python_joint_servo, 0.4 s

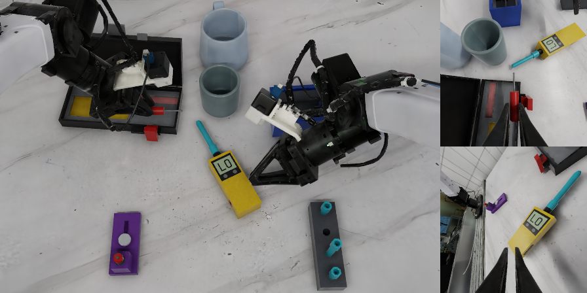R joints 18 114 72 -44 -58 -36, 297 -57 72, -24 81 -53, 73 -21 -65, 10. L joints -10 126 100 -56 35 78, 430 133 70, 2 -58 -81, -100 0 -2, 14. Camera 10 -4 703, 47 1 -88, 0 -100 -1
right.servo_j([0.320, 1.998, 1.253, -0.767, -1.009, -0.632])
right.gripper.move(0.010)
left.servo_j([-0.179, 2.195, 1.748, -0.972, 0.603, 1.359])
left.gripper.move(0.014)

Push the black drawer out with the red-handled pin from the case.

right.gripper.move(0.009)
left.servo_j([-0.266, 1.895, 1.375, -0.701, 0.521, 1.052])
left.gripper.move(0.007)
